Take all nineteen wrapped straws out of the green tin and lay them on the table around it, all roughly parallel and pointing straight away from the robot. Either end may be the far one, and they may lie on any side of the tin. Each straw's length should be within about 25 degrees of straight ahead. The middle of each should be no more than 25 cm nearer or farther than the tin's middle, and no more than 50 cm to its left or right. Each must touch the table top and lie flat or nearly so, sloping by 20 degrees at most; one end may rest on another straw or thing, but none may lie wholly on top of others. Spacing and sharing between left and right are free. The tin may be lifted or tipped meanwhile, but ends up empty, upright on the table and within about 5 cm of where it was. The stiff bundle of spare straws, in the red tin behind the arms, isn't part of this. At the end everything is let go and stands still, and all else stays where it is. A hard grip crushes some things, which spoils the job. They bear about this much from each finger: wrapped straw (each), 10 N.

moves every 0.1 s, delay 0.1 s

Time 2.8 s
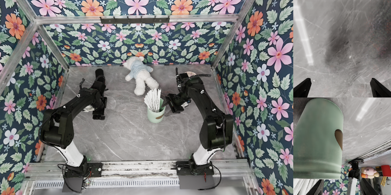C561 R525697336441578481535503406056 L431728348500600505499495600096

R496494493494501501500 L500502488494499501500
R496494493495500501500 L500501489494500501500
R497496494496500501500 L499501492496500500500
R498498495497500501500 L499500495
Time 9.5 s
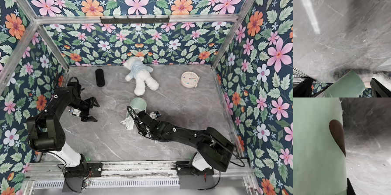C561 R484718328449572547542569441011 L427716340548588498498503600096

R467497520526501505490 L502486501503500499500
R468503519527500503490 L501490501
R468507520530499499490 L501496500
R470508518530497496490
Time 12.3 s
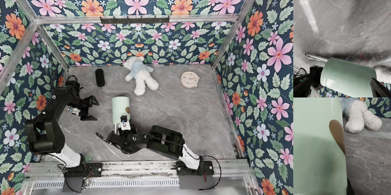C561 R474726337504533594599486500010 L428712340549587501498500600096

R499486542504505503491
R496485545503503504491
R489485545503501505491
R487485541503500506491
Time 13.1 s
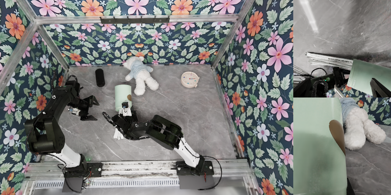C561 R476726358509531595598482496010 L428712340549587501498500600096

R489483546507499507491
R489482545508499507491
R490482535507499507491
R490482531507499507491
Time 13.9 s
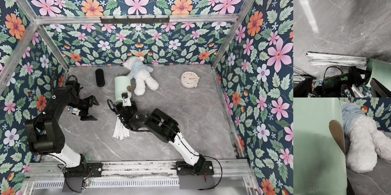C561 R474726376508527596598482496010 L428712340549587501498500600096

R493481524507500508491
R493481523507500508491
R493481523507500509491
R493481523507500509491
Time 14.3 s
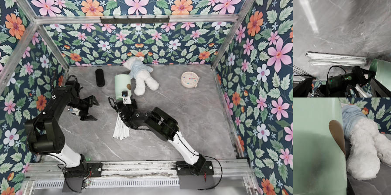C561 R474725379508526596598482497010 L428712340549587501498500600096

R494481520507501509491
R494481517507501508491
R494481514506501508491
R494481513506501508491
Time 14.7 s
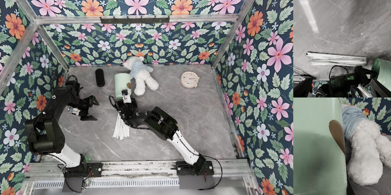C561 R474725381508525596598482497010 L428712340549587501498500600096

R495481513506501509491
R495482513506501509491
R496483512506501508491
R498487508504500506491
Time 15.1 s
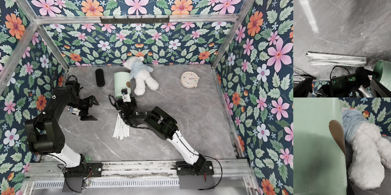C561 R473724382508524597599484496010 L428712340549587501498500600096

R498493504502500504491
R498498501
hold
hold
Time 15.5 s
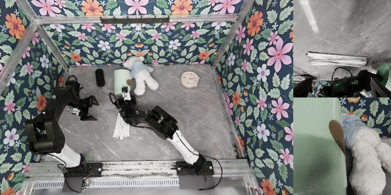C561 R472721385507521598599489495010 L428712340549587501498500600096

hold
hold
hold
hold
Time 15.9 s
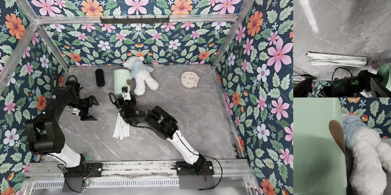C561 R472721385507521598599490495010 L428712340549587501498500600096

hold
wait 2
R500483494493498504491
R500465489486496509491
R502453482480495514491
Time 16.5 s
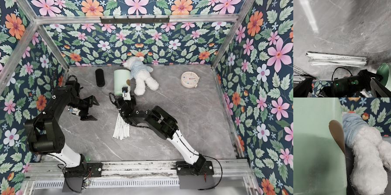C561 R472722384506525597599490496010 L428712340549587501498500600096

R503439477479495520491
R507450472478497523491
R513475467475498521491
R520498462471499518491
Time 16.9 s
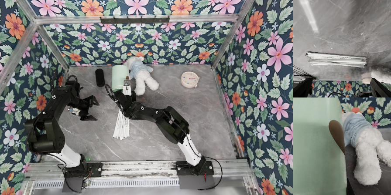C561 R471706379495542591600510501010 L428712340549587501498500600096

R525508459470499516491
R530505455470501516491
R533497453471502517491
R533488453472503518491
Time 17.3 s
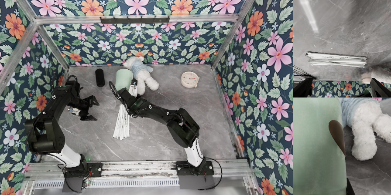C561 R476706370486561578597525498010 L428712340549587501498500600096

R535485453472504518491
R536487454472505517491
R537492455471506516491
R538498456470507515491
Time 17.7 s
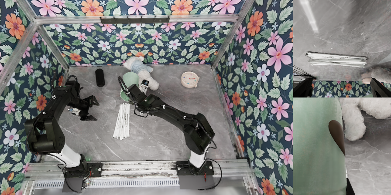C561 R485699358475577559588543482010 L428712340549587501498500600096

R539501458470507514491
R538503461470507514491 L513505499500501507500
R536503464470508514491 L527509498500502515500
R533504465470508513491 L538511499501502521500
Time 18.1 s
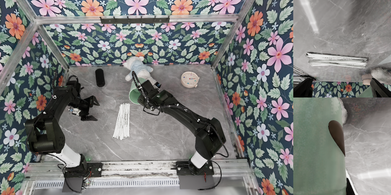C561 R497698351467585540578549460010 L430713340546589499499502600096

R531505465470508513491 L538509502503500524500
R528506464470508512491 L533508505505497525500
R526506463470509512491 L532508505506496526500
R523505463470509511491 L536509504506498524500
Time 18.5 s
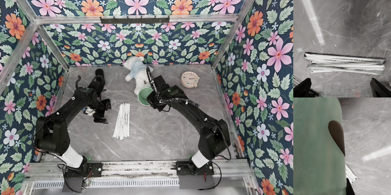C561 R505699348461589524567545441010 L444717337529596494507504600096

R520505463470509510491 L539509503507500522500
R516505464469510509491 L541507498507503517500
R512505465468511509491 L541505493507506513500
R506505467467511508491 L541503489506509508500
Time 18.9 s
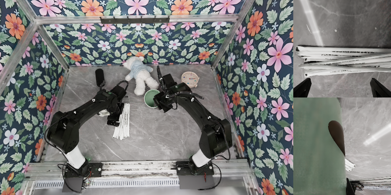C561 R512700342453588505552532421010 L460722333505600495514504599096

R501505470467511507491 L542503486505511504500
R497502473466511505491 L544503483504513502500
R495498475466511505491 L546503483504515500500
R497500477474508503491 L538516489504512499500
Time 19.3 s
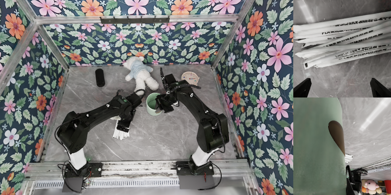C561 R513702339448584488539511409010 L474725326499600497529503596096

R500503478481504502491 L527529495503508499500
R502506479487501502491 L514527502503504499500
R502509481490500501491 L506520504
R503509481491500501491 L505509506504500499500
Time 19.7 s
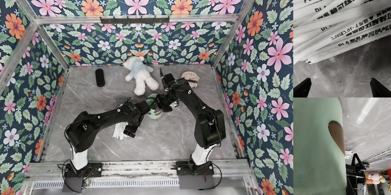C561 R512703338446582481534501406010 L482733321499600497538504592096

R503508482491500501491 L504505507504500499500
R503505483492499501521 L502504505
R503503484492499501521 L500503503
R503503483492499501517 L500502503
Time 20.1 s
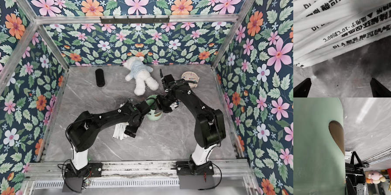C561 R511704338445581481534500406021 L483735323500600499538501592096

R504504483492499500500 L500501503
R505504483492499499500 L500501502
R504503487494499499500 L500501502
R503501491497499499500
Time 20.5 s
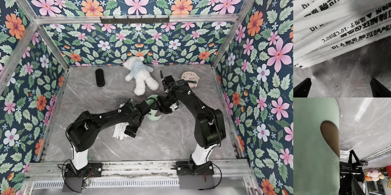C561 R512705336444580478533497406030 L483735323500600499538501592096

R502501494
R509490499
R516479504
R520470509
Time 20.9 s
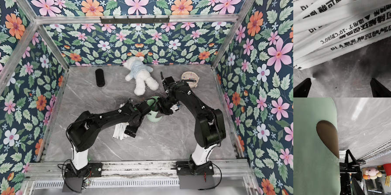C561 R513704333445579474534493406030 L483735323499600500538500592096

R520466512
R517471508
R515477505
R512484504
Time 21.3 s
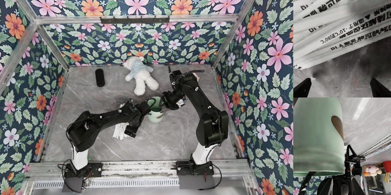C561 R519694337444579476533495406030 L483735323499600500538500592096

R511486504
R508490504
R506492504
R504495504
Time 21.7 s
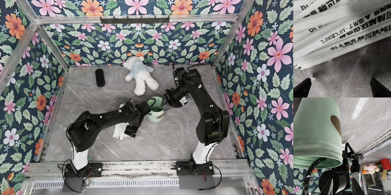C561 R522690337444579475533494406030 L483735323499600500538500592096

R502497505
R502499506
R501499507
R501500507
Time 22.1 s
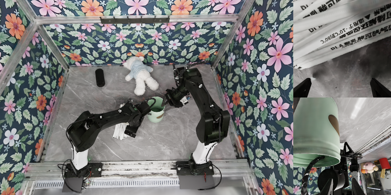C561 R523689337444578473534493406030 L483735323499600500538500592096

R501499507
R501500506
R501500504
R501501503
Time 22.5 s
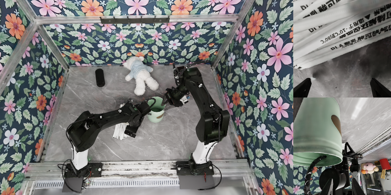C561 R523689338444579474534494406030 L483735323499600500538500592096

R501501502
R500501502
hold
hold
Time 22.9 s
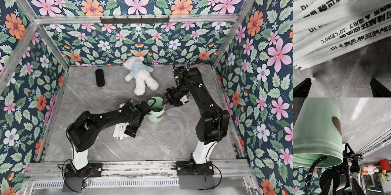C561 R523689338445580475534494406030 L483735323499600500538500592096

L490499508500496499500
L481499517500492499500
L472499522500489500500
L466498525500487500500
L465497522500487499500
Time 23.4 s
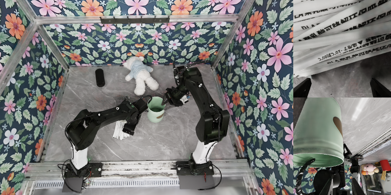C561 R523689338445580475534494406030 L479736327499600500533501594096

L465496519501487499500
L463494518501487499500
L462493517501487499500
L461493517501487499500
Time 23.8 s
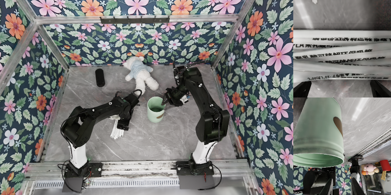C561 R523689338445580475534494406030 L467737334499600498517502598096

L461493515502486499500
L460494512502488499500
L460494511502489500500
L459493510501493500500
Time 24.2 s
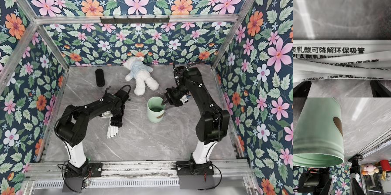C561 R523689338445580475534494406030 L456737339499600498503502600096

L459494509501497500500
L458494506
L457494504
L458494503502503500500
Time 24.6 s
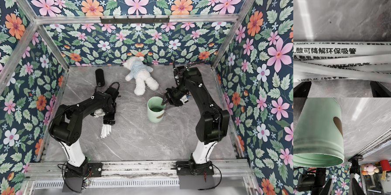C561 R523689338445580475534494406030 L443737342500600498496502600096

L458494502502503500500
L458494500502503500500
L457494499502503500500
L457494497502503500500
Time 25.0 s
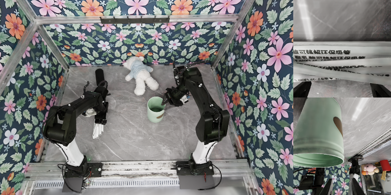C561 R523689338445580475534494406030 L432737343500600498495502600096

L458494496502504501500
L459494494502504501500
L459494494502504501500
L458494494502504501500
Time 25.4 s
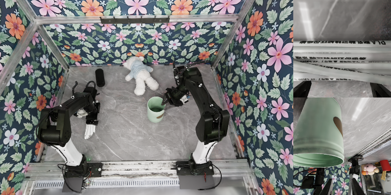C561 R523689338445580475534494406030 L420737342501600498495503600096

L458494495502504501500
L458494495503504501500
L458494494503504501500
L473472495502504502500
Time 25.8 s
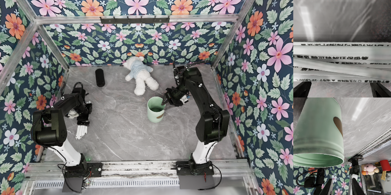C561 R523689338445580475534494406030 L405737340501600498495502600096

L489451497502504503500
L513437499502504505500
L529433500503503507500
L541440493500501509500
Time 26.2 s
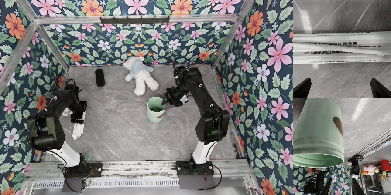C561 R523689338445580475534494406030 L403725341499600501498499600096

L543447487498498510500
L541450487497496511500
L539449487498494512500
L522462488499493509500
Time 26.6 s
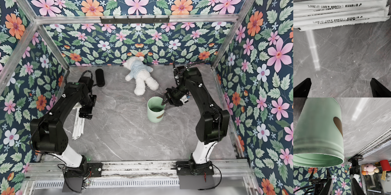C561 R523689338445580475534494406030 L420709342491600502504499600096

L504480487497493507500
L490496487495493505500
L489498491497495504500
L491498495498497503500
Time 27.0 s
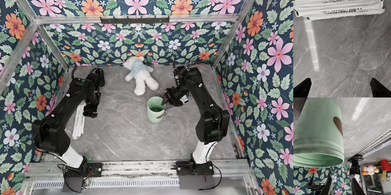C561 R523689338445580475534494406030 L426703340486599501501499600096

L492498497499498502500
L494498497
L497498499
L499498499
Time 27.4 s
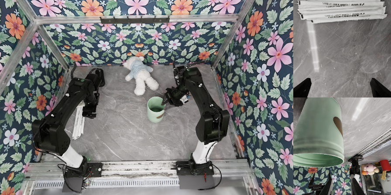C561 R523689338445580475534494406030 L424703339485599499499501600096

hold
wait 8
L488506504501500498500
L475513506501500496500
L469518507501500495500
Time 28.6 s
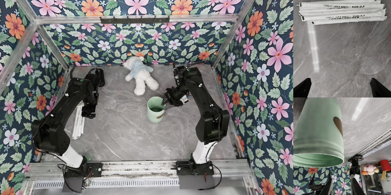C561 R523689338445580475534494406030 L422703339484599499497501600096

L470522509500502493500
L473524512501505492500
L476523512502505491500
L474527511501505491500
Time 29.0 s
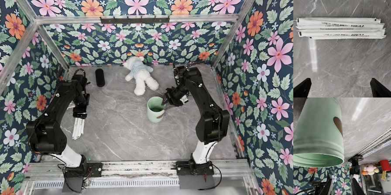C561 R523689338445580475534494406030 L409707341488599499493501600096

L473529511501506491500
L475529511500506492500
L473531507499506493500
L472530505499506493500
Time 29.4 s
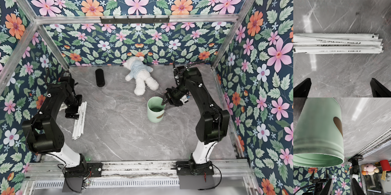C561 R523689338445580475534494406030 L397713342494600500494500600096

L473528502500505494500
L471528498500505495500
L471528495500505496500
L472527495500505496500
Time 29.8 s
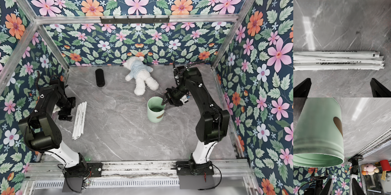C561 R523689338445580475534494406030 L386718341496600500494500600096

L480537497500504496500
L489546500500505497500
L496548501500505497500
L499541505501504497500
